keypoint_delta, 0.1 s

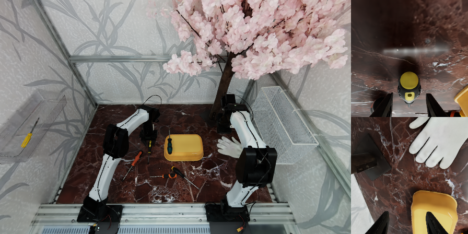R 246 710 513, -1 95 32, -6 32 -95, 49. L -164 857 494, 0 95 -31, 100 0 -1, 45. Camera 888, 0 77 64, 100 0 0

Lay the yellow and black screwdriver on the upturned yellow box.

R500500500500499504500502496 L500513502503500498494499498
